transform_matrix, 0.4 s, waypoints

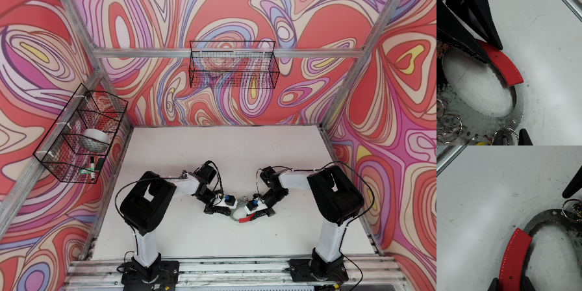R 195 -80 19, -39 64 -66, 87 49 -3, 18. L 211 19 33, -30 -70 -65, -92 39 0, 14. Camera -118 59 880, 63 0 -77, -1 -100 0
right matrix: -0.306 0.869 -0.388 0.195 0.587 0.494 0.642 -0.080 0.749 -0.032 -0.661 0.019; gripper: 0.018
left matrix: -0.250 -0.921 -0.300 0.211 -0.599 0.390 -0.700 0.019 0.761 0.005 -0.649 0.033; gripper: 0.014

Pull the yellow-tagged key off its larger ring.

right matrix: -0.310 0.869 -0.386 0.196 0.554 0.495 0.669 -0.075 0.773 -0.006 -0.635 0.025; gripper: 0.000
left matrix: -0.244 -0.922 -0.302 0.209 -0.613 0.388 -0.688 0.022 0.751 0.017 -0.660 0.030; gripper: 0.020
